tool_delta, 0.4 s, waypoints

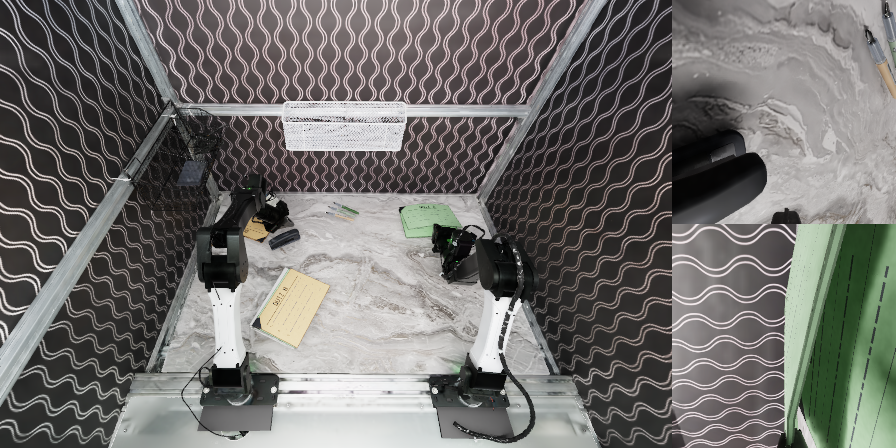R 379 815 643, -4 23 97, 1 97 -23, 3. L -160 787 634, 54 80 27, 73 -60 32, 0. Camera 879, 0 78 63, 100 0 0

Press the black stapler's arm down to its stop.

R501505500498500500497 L500499500500500500500
